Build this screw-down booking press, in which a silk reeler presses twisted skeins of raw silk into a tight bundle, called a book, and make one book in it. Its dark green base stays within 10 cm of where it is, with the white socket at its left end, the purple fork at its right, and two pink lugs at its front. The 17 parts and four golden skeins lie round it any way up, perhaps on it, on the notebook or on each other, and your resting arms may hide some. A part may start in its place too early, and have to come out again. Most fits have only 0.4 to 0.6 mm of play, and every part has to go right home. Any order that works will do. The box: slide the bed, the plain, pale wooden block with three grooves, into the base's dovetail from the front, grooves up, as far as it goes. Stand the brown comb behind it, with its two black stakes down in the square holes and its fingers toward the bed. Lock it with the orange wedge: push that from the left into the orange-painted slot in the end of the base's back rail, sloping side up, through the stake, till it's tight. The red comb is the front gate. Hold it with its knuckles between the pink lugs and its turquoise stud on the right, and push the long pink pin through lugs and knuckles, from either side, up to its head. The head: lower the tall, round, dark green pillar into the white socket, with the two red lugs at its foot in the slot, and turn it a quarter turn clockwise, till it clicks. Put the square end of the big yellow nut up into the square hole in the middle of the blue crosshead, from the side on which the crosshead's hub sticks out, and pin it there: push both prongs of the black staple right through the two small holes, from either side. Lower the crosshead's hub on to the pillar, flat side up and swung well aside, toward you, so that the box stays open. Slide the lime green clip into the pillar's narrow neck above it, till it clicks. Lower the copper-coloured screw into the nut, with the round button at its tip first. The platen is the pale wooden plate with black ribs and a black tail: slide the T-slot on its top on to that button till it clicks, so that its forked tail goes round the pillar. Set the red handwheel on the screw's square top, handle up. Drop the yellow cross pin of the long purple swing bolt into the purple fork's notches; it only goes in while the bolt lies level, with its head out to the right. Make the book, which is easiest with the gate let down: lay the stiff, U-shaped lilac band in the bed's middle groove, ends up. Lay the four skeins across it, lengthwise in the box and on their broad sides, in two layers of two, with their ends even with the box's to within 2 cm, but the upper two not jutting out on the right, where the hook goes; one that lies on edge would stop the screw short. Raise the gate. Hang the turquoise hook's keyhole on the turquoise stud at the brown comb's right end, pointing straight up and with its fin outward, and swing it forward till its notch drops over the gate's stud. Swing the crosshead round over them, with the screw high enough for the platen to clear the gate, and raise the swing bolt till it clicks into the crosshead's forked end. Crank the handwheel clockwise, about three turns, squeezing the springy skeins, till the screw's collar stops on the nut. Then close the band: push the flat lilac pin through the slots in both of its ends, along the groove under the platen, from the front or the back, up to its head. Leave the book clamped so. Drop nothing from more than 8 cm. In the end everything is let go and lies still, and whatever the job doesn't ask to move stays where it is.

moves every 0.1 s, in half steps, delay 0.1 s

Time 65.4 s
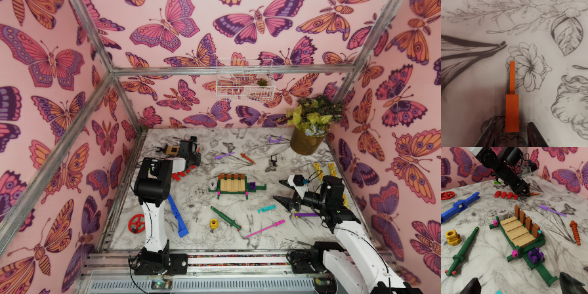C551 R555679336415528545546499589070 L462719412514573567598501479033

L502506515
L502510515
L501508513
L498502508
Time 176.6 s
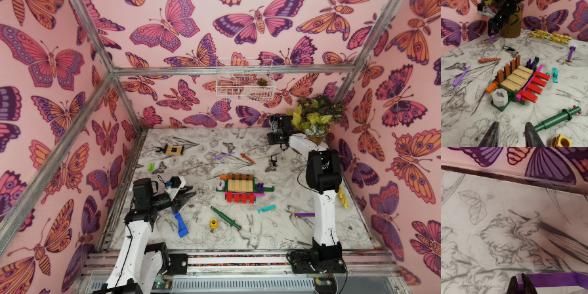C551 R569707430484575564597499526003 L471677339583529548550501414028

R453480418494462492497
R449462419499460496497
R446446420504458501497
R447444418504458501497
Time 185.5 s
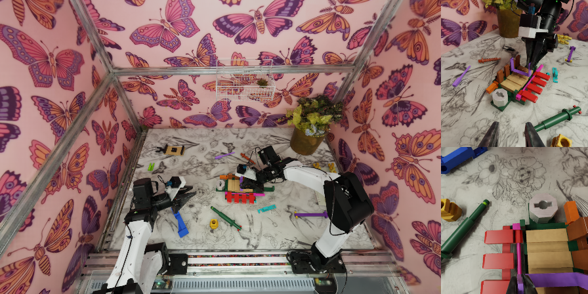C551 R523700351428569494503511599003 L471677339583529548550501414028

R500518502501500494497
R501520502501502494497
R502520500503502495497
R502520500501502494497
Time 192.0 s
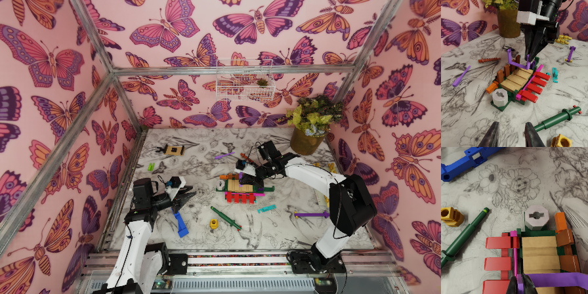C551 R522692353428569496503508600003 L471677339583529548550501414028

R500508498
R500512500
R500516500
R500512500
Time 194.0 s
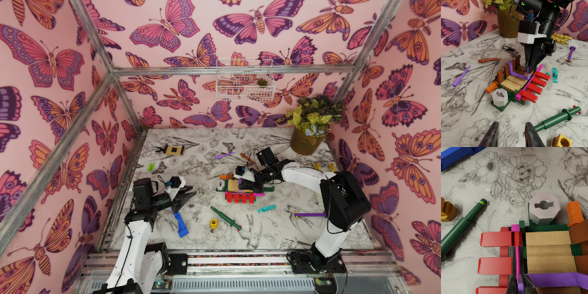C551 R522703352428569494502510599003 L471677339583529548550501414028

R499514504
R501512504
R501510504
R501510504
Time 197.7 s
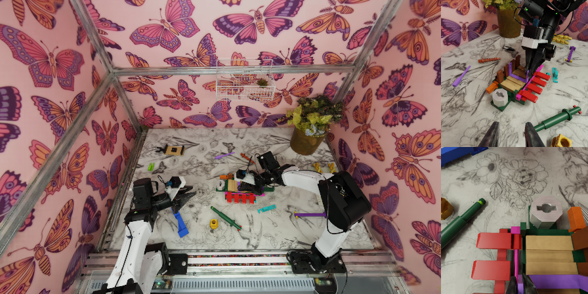C551 R521705351424565497498502600004 L471677339583529548550501414028

R505514503500502492500
R507514504500502492500
R507514504500502492500
R509514504500502492500
R509514504500502492500
R509514504500502492500
R507514504500502492500
R509514504500502492500
R513514505500502492500
R515514506500504492500
R515514506500504492500
R511514505500504492500
R509514506500504492500
R509514506500504492500
R509514506500504492500
R509514506500504492500
R509514506500504492500
R509514506500504492500
R509514506500504492500
R509514506500504492500
R509514506500504492500
R511514505500504492500
R513514505500504492500
R515514506502504492500
R517514504502504492500
R515514506502504492500
R513514505502504492500
R511514505502504492500
R509514506502504492500
R509514506502504492500
R511514507502504492500
R511514507502504492500
R509514506502504492500
R509514506502504492500
R511514507502504492500
R511514507502504492500
R509514506502504492500
R513514505502504492500
R515514506502504492500
R519514507502504492500
R521514505502504492500
R517514506501504494500
R515514506502504492500
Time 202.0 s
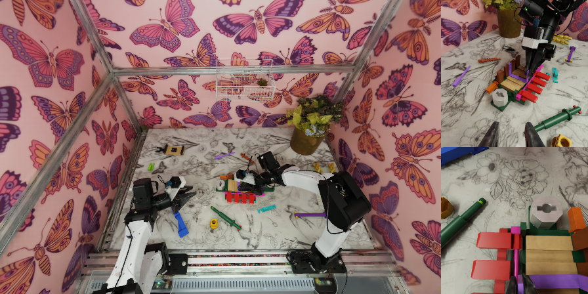C551 R521705351424565497497502600004 L471677339583529548550501414028

R511514507500506492500
R509514506500506492500
R509514506500506492500
R509514506502504492500
R509514506502504492500
R509514506502504492500
R509514506500506492500
R509514506500506492500
R509514506502506492500
R511514507502504492500
R509510504502504492505
R508504502502504492500
R507500498500506492500
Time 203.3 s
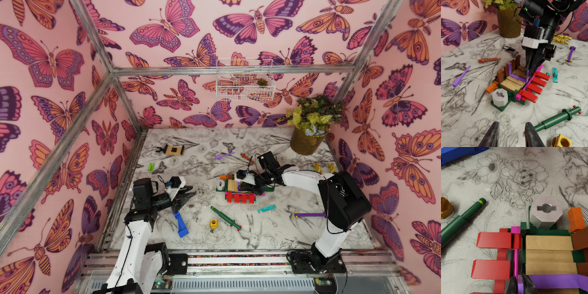C551 R521705351424565497497502600004 L471677339583529548550501414028

R505494497500506492500
R511496499502506492500
R513496497502506492500
R513496497502506492500
R513496497502506492500
R513496497501506494500
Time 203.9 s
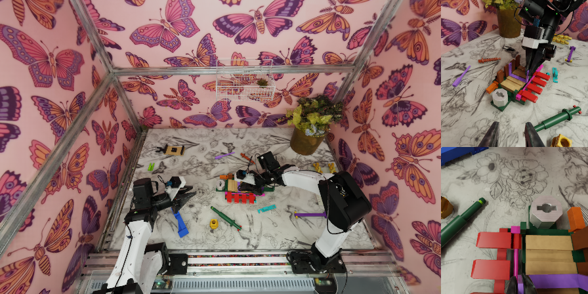C551 R521705351424565497498501600003 L471677339583529548550501414028

R513496497500506494500
R513496497500506494500
R509496498500504494500
R507496498
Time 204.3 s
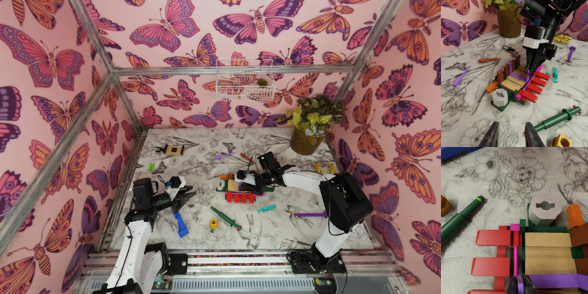C551 R522705351426567499499501600003 L471677339583529548550501414028

R502496499
R500494498
R499494498
R499496498
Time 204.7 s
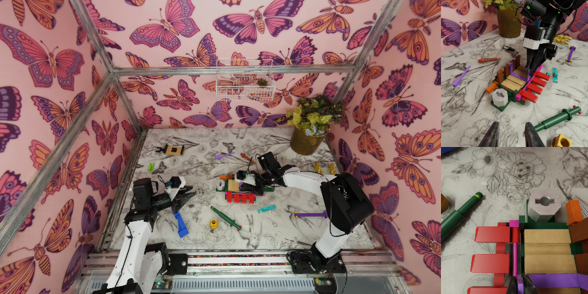C551 R522705351427569500500500600003 L471677339583529548550501414028

R499496498
R499496498
R497496497
R497496497
R499496498
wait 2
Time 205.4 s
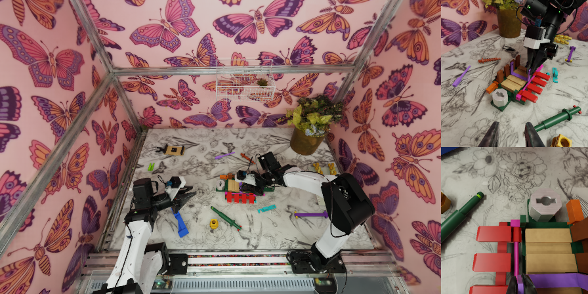C551 R523705351427569500500501600003 L471677339583529548550501414028

R496498501
R496498501
R496498501
R496498501
R498498501
R497498503
R498498501
R496498501
R495498503
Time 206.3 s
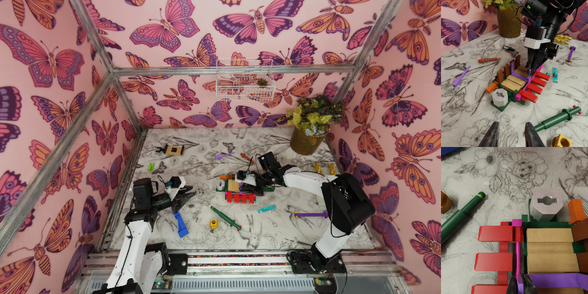C551 R523705350427569499500501600004 L471677339583529548550501414028

R497498503
R497498505
R494498507501504502500
R491498510503506503500
R493498511503506503500
R498500508502506500500
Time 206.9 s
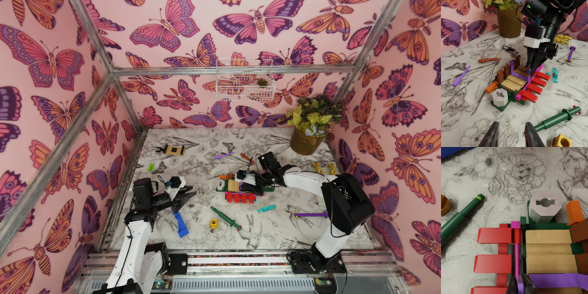C551 R522704351426568500501501600004 L471677339583529548550501414028

R499504504
R499504504
R501504502
R501504502
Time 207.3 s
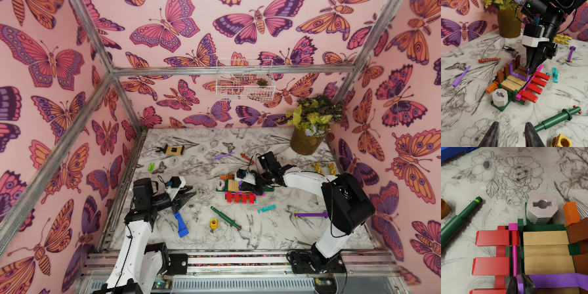C551 R522704351426567501503502600004 L471677339583529548550501414028

R501504502
R501504502
R501504502
R501502502
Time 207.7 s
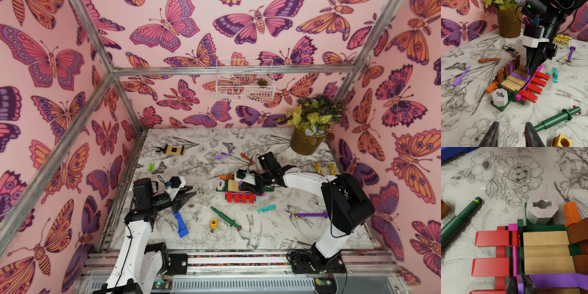C551 R522704351426567501503502600004 L471677339583529548550501414028

hold
hold
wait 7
R504500501502500499500
R504500501
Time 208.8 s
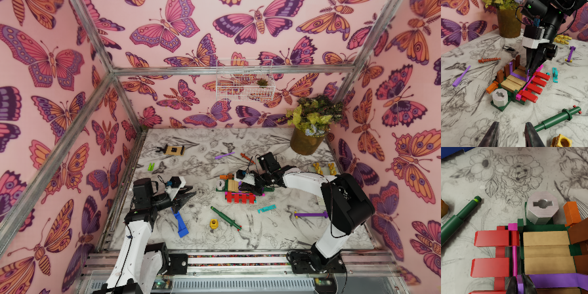C551 R522705351426568501503501600004 L471677339583529548550501414028

R504500501505500497500
R504500499505498495500
R502500500
hold
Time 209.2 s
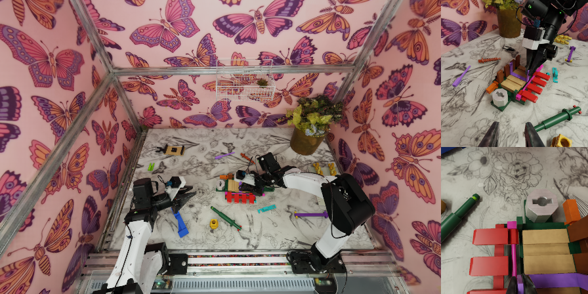C551 R522705352428569503503500600004 L471677339583529548550501414028

hold
R499496498
R499496498
R499496498
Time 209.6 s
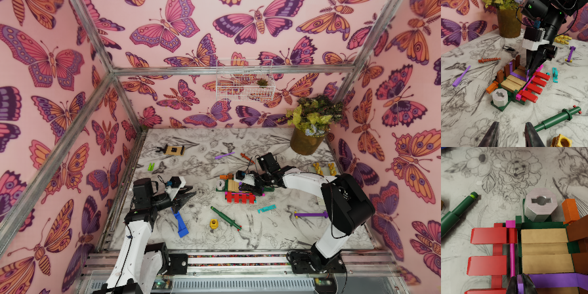C551 R522706352428570504503498600004 L471677339583529548550501414028

R499496498
R499496498
R499496498
R498496500
R498496500
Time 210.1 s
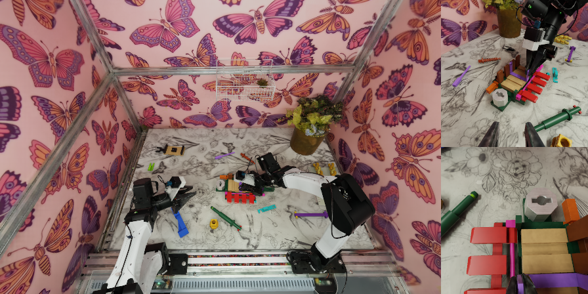C551 R522706352428570503503498600004 L471677339583529548550501414028

hold
hold
hold
hold
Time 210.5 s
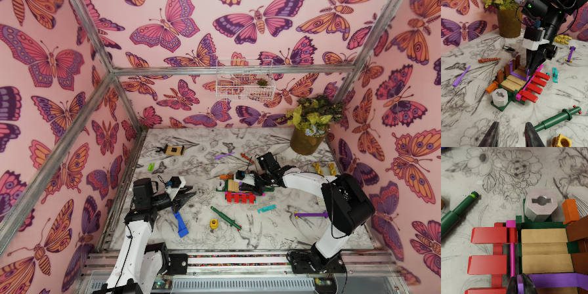C551 R522705352429570503503498600004 L471677339583529548550501414028

R498498501497500503508
R497498503
R497500503
R497502505
R497506505
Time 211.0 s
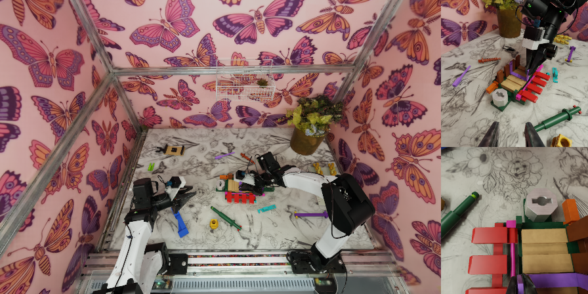C551 R522705352429570503503499600004 L471677339583529548550501414028

R497508505
R497510505
R497512505
R497512505
R497512505
R497512505
R497512505
R497512503
R498508501
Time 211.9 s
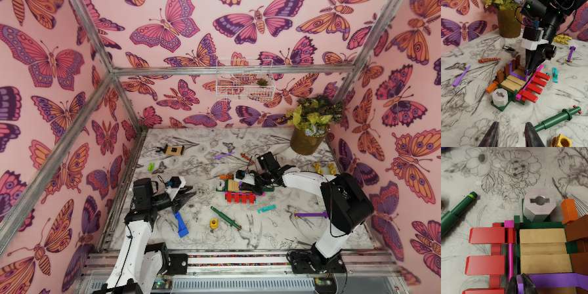C551 R522706352428569503503499600004 L471677339583529548550501414028

R498506500
R498506500
R498506500
R500506500
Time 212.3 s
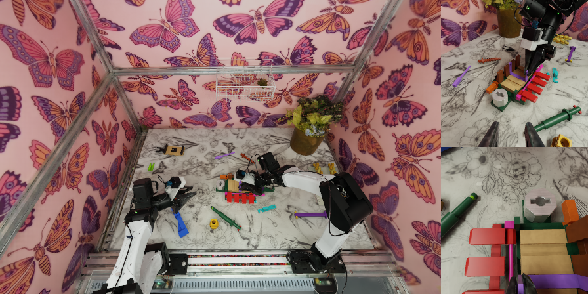C551 R522706353427569502502500600004 L471677339583529548550501414028

R500506500
R502506500
R504506499498500500500
R504506499
R505506497
R505506497496500499500
R505506495
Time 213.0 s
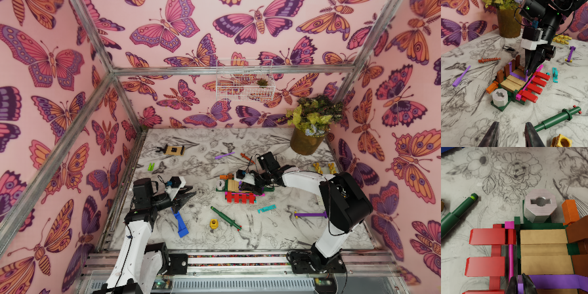C551 R522706352427568502502500600004 L471677339583529548550501414028

R505506495
R505506495
R505506495
R505506495
R505506495
R505506495
R505506495
R503506495
R503506495
R503506497
R503506497
R503506497
R503506497
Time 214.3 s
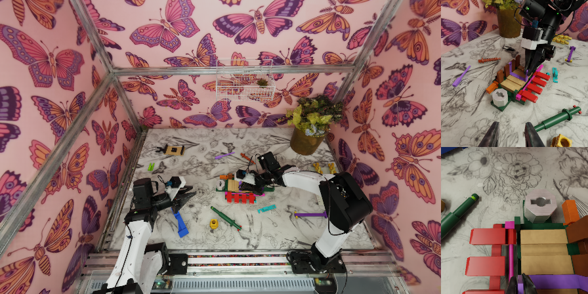C551 R522706352427568501502500600004 L471677339583529548550501414028

R503506497
R503504497
R503502497
R503504497
R503504497
R503502497
R503502497
R503504497
R503504497
R503502497
R503502497
R502502499
R502502499498500500514
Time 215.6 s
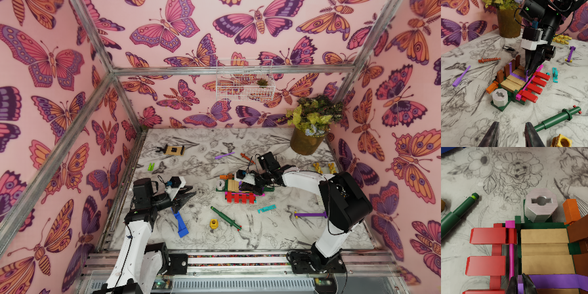C551 R522706352427568501502501600004 L471677339583529548550501414028

R502502499498500500513
R500498502500500502508
R490484514505500505500
R488480515506500508500
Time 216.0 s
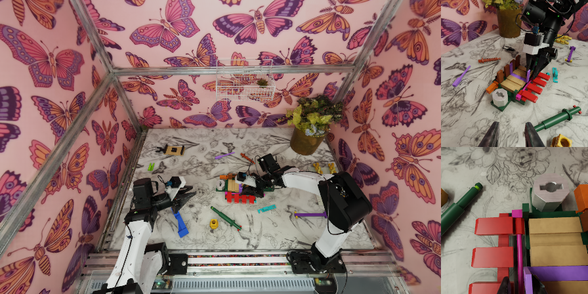C551 R524709350429571498503505600016 L471677339583529548550501414028

R488480515506500508500
R502466515508498508500
R520452511506498508500
R540434506506498508500
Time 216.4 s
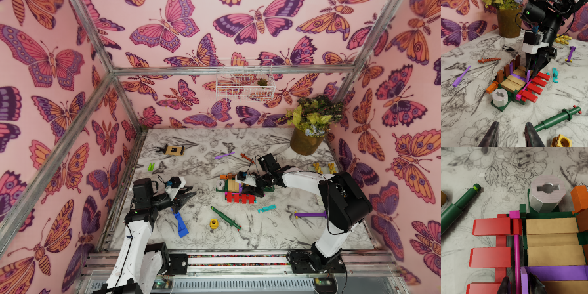C551 R525708351429570499503504600016 L471677339583529548550501414028

R553418495504496507500
R564422485503502505500
R572436477498508501500
R567458472492510498500
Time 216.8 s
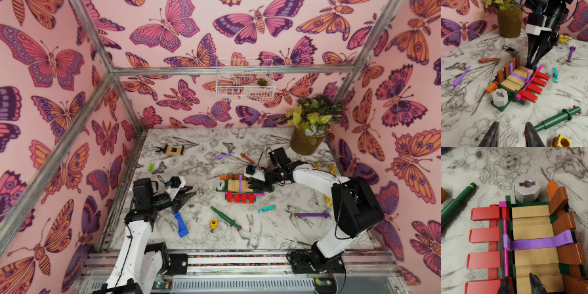C551 R534700354428570504508502600016 L471677339583529548550501414028

R571480465487516495500
R576496460482520491500
R573502459482522489500
R577502464485526488500
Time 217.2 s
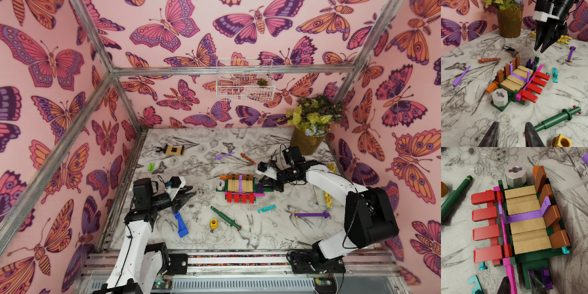C551 R546696352431571509519506598016 L471677339583529548550501414028

R581502465483528485500
R577504466483528487500
R581506467483530487500
R582508463481532487500
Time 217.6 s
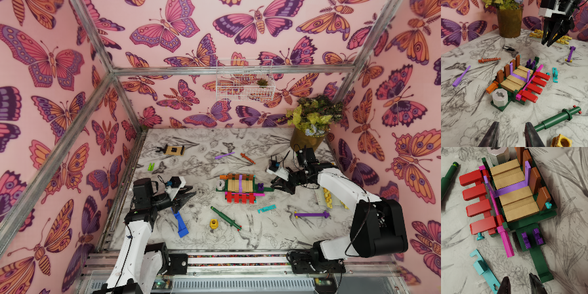C551 R558695350436576516534510594016 L471677339583529548550501414028

R577508464481528487500
R577506466481530487500
R580506463481530485500
R573506465483528487500
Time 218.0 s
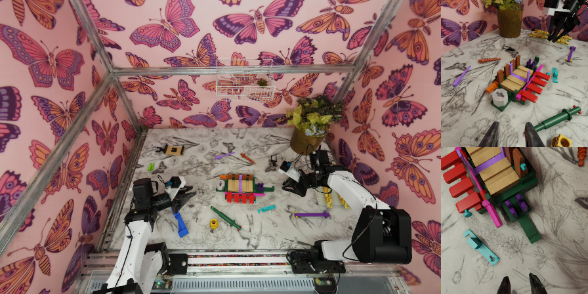C551 R571695348444580520550513585016 L471677339583529548550501414028

R577504464481530487500
R577506464481530487500
R572504467483528487500
R574498469483528485500
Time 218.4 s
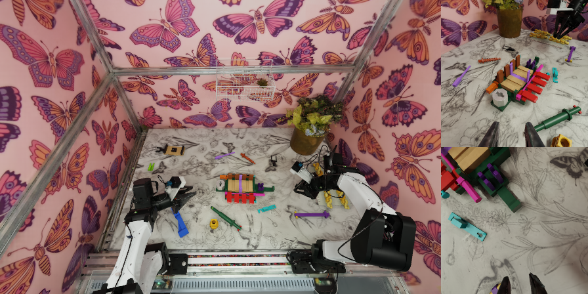C551 R583696345452585523565517574016 L471677339583529548550501414028

R578494470485528486500
R574492476487526486500
R576492476485528486500
R579494475483528485500
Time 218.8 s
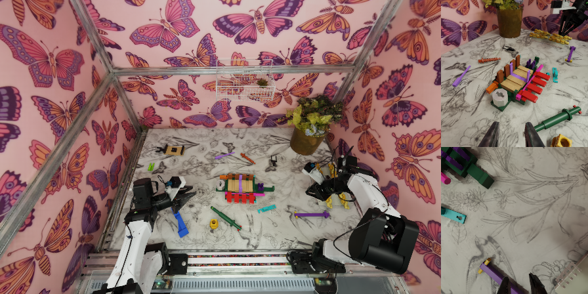C551 R596696342462589524578517561016 L471677339583529548550501414028

R570496475485526488500
R577500474483528487500
R577500472481530487500
R572498477483528487500
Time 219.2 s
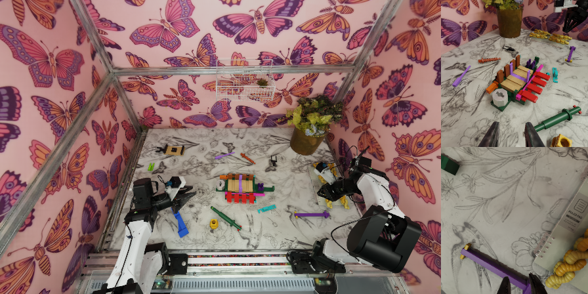C551 R608696340471593525587515547016 L471677339583529548550501414028

R576498476483530487500
R579498475481532487500
R572498475482530489500
R576498476483530487500
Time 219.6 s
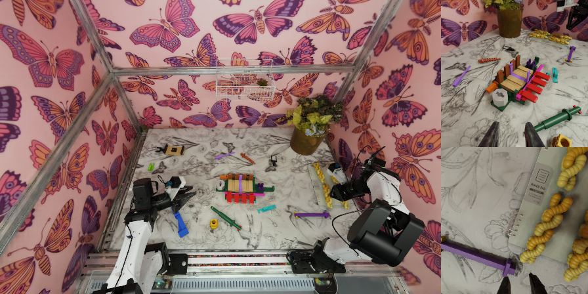C551 R620696338481596522594511531016 L471677339583529548550501414028

R577498474483532487500
R572498475483530487500
R565508480484528490500
R554514483486524490500
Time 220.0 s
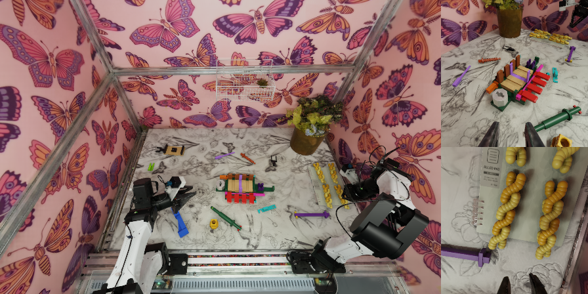C551 R632696335490598518599507515016 L471677339583529548550501414028

R549518486487522493500
R544514489490518491500
R533504494494512492500
R521506499496508493500
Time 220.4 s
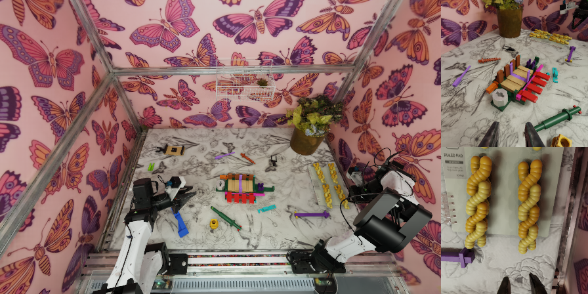C551 R638700333493599513600506505016 L471677339583529548550501414028

R512508501497504495500
R508514502
R504518499
R499520498
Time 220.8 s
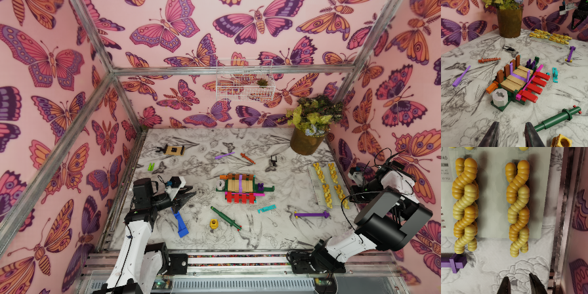C551 R640701334496599513600504503016 L471677339583529548550501414028

R495524495
R494524492
R494520492
R494514492
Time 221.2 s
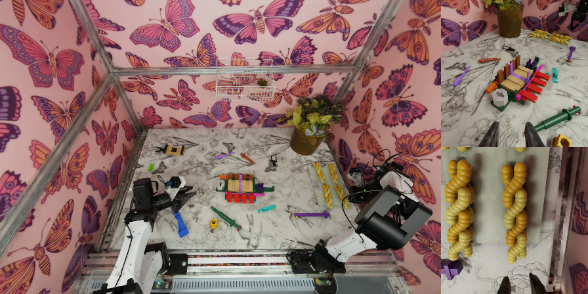C551 R641703335496599514600503502016 L471677339583529548550501414028

R494510490
R494508490
R492510490
R492508490
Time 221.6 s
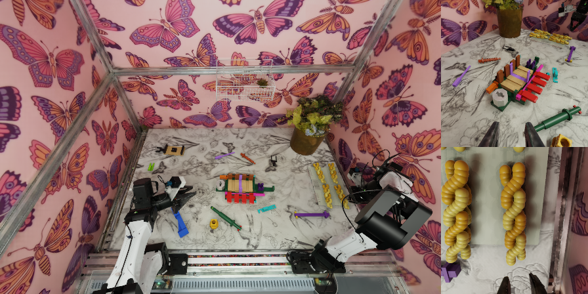C551 R641704335497599514600503502016 L471677339583529548550501414028

R494506492
R497502495
hold
hold
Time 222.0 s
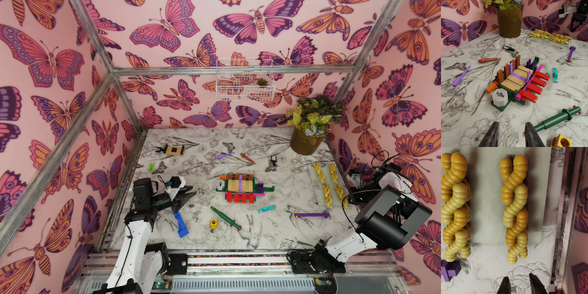C551 R641704334497599512600503501016 L471677339583529548550501414028

R498512501500498500528
R499524504500498500528
R499534506500498500515
R501538511
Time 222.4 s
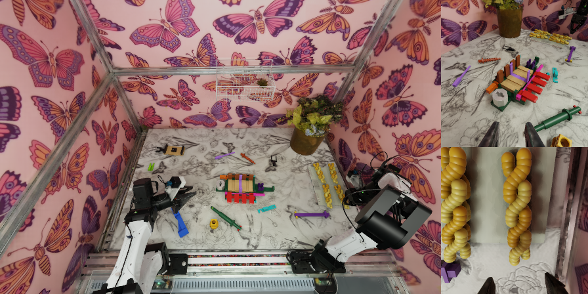C551 R640707333495599511600504501044 L471677339583529548550501414028

R505524512505496497500
R507518514505496495500
R506516516505498495500
R504518516505498495500
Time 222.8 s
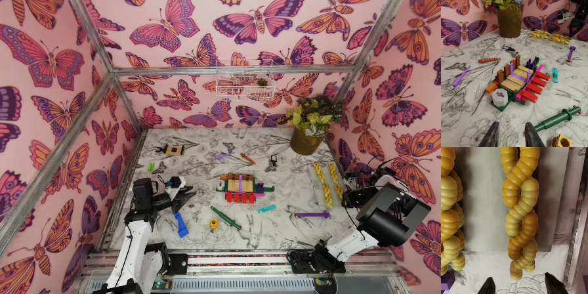C551 R640711333495599510600505501044 L471677339583529548550501414028

R503514513
R503512513
R505512514
R503516511
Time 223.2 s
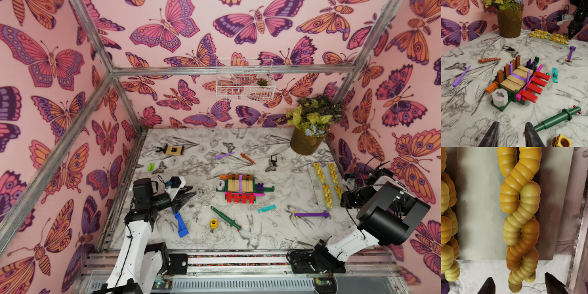C551 R640714334496599511600504502044 L471677339583529548550501414028

R501518511
R503512511
R503506511
R503500511
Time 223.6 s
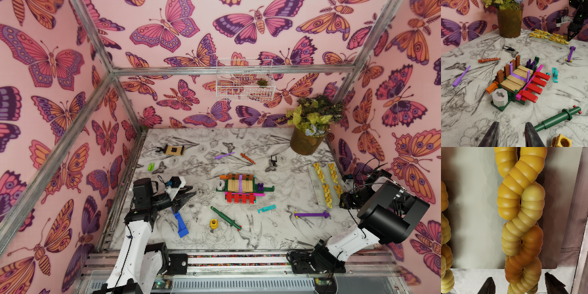C551 R640716334496599511600504502044 L471677339583529548550501414028

R502500509
R500500508
R500500508
R500500506
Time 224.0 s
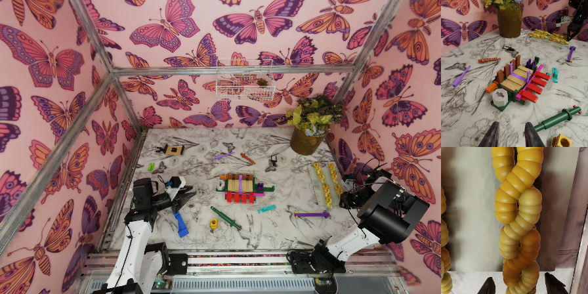C551 R640716334496599512600503502044 L471677339583529548550501414028

hold
hold
hold
R500500500500500500460
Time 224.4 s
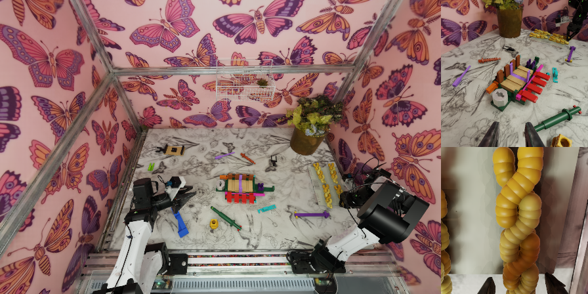C551 R640716335497599512600503502044 L471677339583529548550501414028

R500500500500500502460
R498500500500500502475
R498500500500500502475
R500498500500500500475
R498478500
R498458500
R495428503500498500490
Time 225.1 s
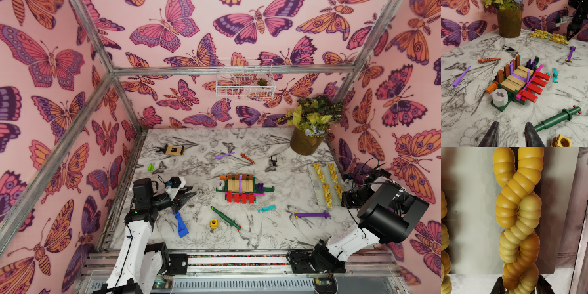C551 R640716335497599512600503502026 L471677339583529548550501414028

R492400506502496499490
R467404514508484494490
R438422515508476492490
R418448512505470495490
